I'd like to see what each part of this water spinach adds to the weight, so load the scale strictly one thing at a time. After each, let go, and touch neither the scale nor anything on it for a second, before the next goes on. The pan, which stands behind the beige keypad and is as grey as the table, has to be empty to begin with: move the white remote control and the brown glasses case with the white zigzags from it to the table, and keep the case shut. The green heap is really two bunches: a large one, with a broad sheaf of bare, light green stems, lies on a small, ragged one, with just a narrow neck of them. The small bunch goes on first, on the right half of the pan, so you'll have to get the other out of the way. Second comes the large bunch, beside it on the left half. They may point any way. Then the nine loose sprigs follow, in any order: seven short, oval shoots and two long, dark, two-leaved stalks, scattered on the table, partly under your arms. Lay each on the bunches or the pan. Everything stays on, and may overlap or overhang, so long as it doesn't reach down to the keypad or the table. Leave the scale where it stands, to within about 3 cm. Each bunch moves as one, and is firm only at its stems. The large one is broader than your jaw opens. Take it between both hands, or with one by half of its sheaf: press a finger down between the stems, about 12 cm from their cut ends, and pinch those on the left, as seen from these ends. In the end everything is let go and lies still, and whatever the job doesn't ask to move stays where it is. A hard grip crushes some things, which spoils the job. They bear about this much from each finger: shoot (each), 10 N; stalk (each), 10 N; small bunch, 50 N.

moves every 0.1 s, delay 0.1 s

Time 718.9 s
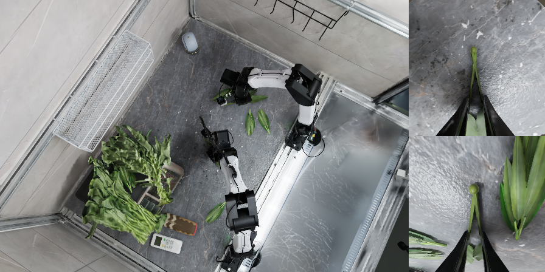C578 R547827364502600499468501595024 L515827304480595525578500562026

L498500499
L498500499500500501507
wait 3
R500493500 L498491499
R500488500 L497481498
R500480500 L486466495501500502500
R498472501 L476450493501500503500
R496464501501502502500 L460430492504500505500
R495458501502505503500 L448414495508501507500
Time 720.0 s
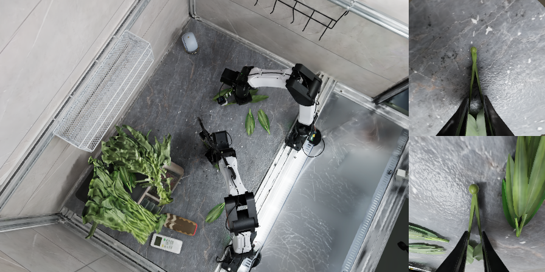C578 R547825364504600498469503595024 L512824300480596520577503563026

R493456494502508503500 L441407493510502509500
R491457487502511502500 L439408489510503509500
R487462476501514501500 L437414486508504510500
R483467469501517501500 L437419484508505510500
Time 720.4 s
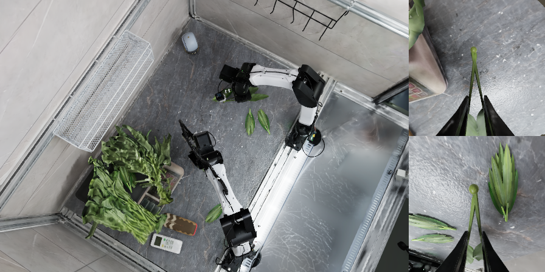C578 R544815362503600499476501597024 L493802297472593526575504566026

R481472464501521501500 L437422483508506510500
R479475462501525501500 L437423482509507510500
R476480459501529501500 L435424482509507510500
R474485457501532501500 L433427483509507510500
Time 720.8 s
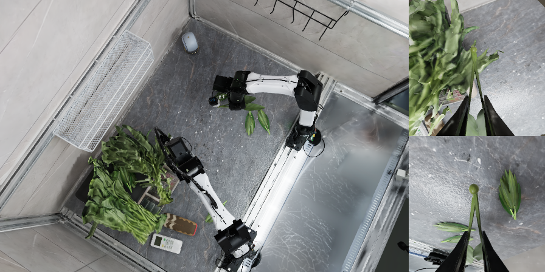C578 R538809350502600500492501600024 L470783290464589530573507567026

R472493453500536500500 L431440483508508509500
R472497451500539499500 L430457484505508506500
R469500449500542500500 L433478484503508503500
R467501447500543501500 L436487486503508502500
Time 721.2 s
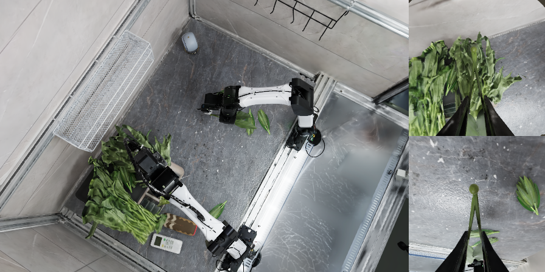C578 R529808334503600500522500598024 L444766282455582535572510569026

R466504446500543501500 L449504489502509501500
R466507446500542501500 L457514493503509501500
R469511451500538501500 L474526499503508500500
R473513456500534501500 L480529505505508502500
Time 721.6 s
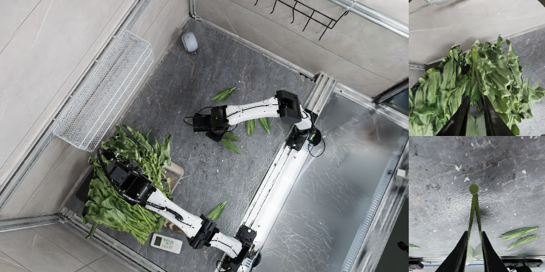C578 R518811316503600500555499583024 L425772275457584534573510568026

R479517466500528501500 L486525511506507505500
R482520473500523501500 L486513514508506508500
R487521484500517502500 L484491516511505512500
R488520491500512503500 L482476517512504513500
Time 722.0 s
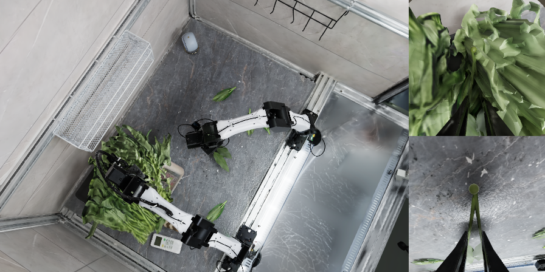C578 R513819305505600500574496567024 L425793274466589530576507565026

R490515495500507504500 L484470515511503513500
R493514497500504503500 L486471514510503511500
R497511498 L489472512509503509500
R497508498 L489471512509503509500
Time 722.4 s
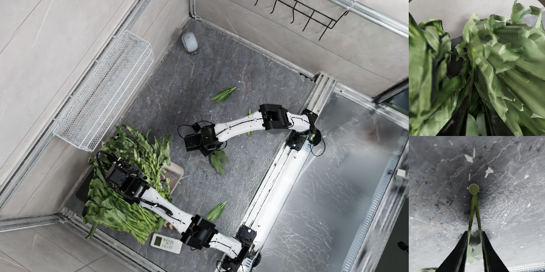C578 R511824304503600500579497561024 L423794275463587533576508565026

R498504498 L490471511508503509500
R498502498 L490472511508503508500
R499502498 L491473510508503508500
R499502498 L493475508507503507500
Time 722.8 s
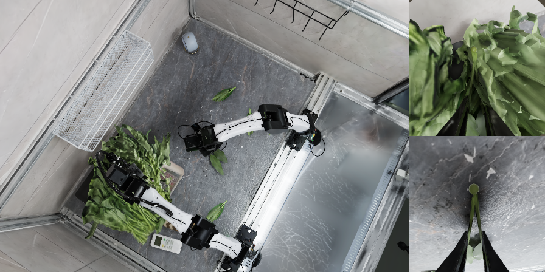C578 R510825304503600500580498560024 L422793276461585535576508565026

R500502498 L495479505505502505500
R500502499 L498485500502501503500
R501502499 L500492498
L500496498
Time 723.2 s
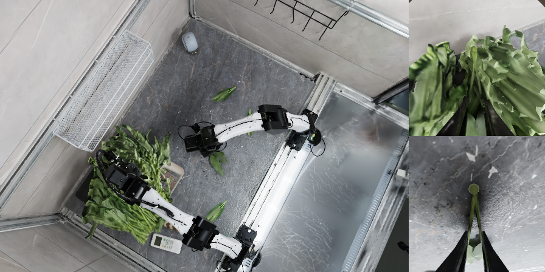C578 R510825304502600500580498560024 L420788279458581541577508563026

L501497498
L501499498
L502501498
L502501498
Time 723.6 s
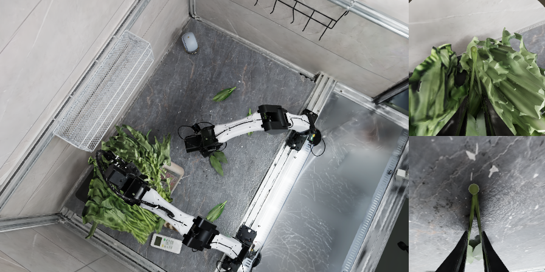C578 R510825304503600500580498560024 L420787279457580541577509563026

L501501498
L501501498
hold
L500502499
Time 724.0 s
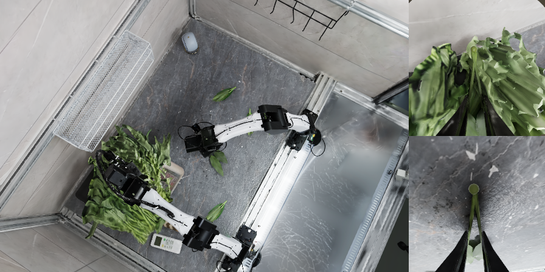C578 R510825304503600500580498560024 L420786278457581541577509563026

L500502499
hold
hold
hold
R500500500500500500518 L500501500500499500518
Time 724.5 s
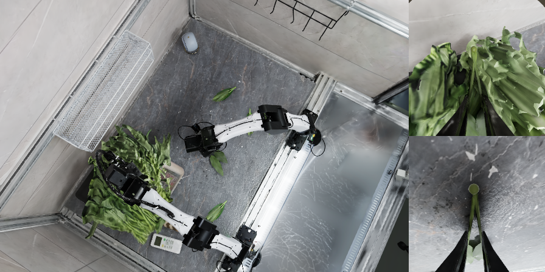C578 R510825304503600500580498560024 L420787278458581541577509563026

R500500500500500500518 L500501500500499500518
R500499500500500500511 L500501500500500500511
hold
hold
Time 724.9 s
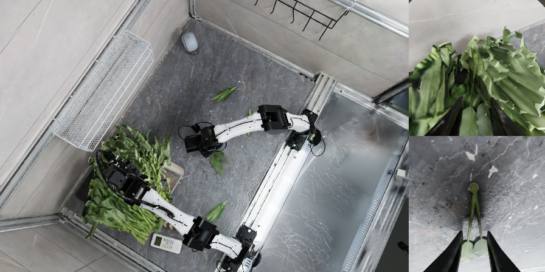C578 R510825304503600500580498560041 L420787278457581540577509563043

hold
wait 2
R500486500500499500500 L504487498
R500472500500497500500 L508473495
R500461507500492501500 L518461495499500499500
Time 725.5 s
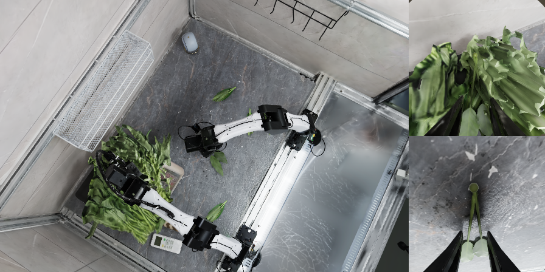C578 R511825304503600500580497560041 L421786278458581540577509563043

R499453514499487502500 L526453497499500499500
R505455534499476502506 L546464502498500497500
R508454552499467503506 L564481508497500494500
R510458571498457504512 L583506516495501491500
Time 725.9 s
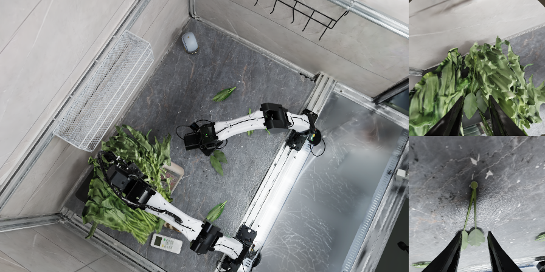C578 R512818307505600500570496571045 L427772276456580540576510564043

R515467579499448503510 L590523520494501490500
R517480577499441502514 L587536521493499490505
R517487572499436501510 L580538522494497491505
R515492570499435502510 L574539522495496493505
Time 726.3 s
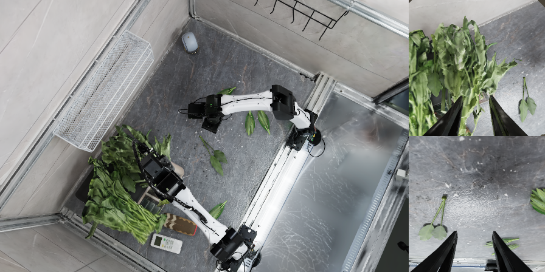C578 R516812333505600500535499594062 L459776282467587537581506559046

R514493571499435503506 L573541521495495493500
R512495566499443504500 L572545520495495493500
R509497561499450505500 L571547521495495493500
R505502546499460505500 L567551520495495494500
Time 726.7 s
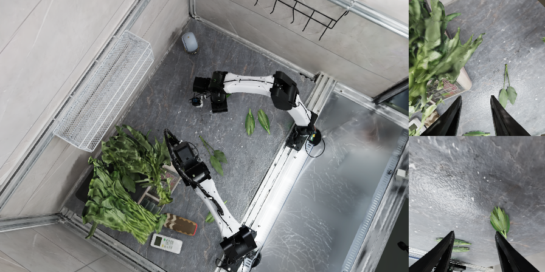C578 R521814356506600499483502599069 L485788289475591532582503557049

R503508534499468504500 L564553519496494495500
R501508518499478503500 L553555516496494496500
R499506508499486502500 L544557514496494496500
R498504502499492502500 L528558510495494497500
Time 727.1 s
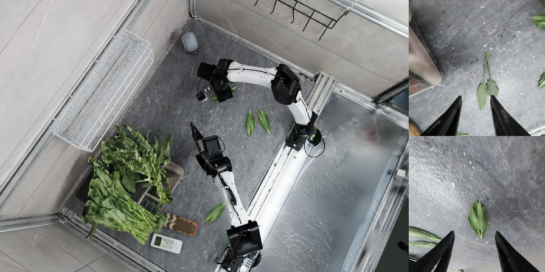C578 R523815367503600501457501590069 L507800295480593530582499557049

R499503501499495501500 L518558506494495498500
R500503500498497501500 L508545502495496499500
L503532500495497500500
L502523499495498500500
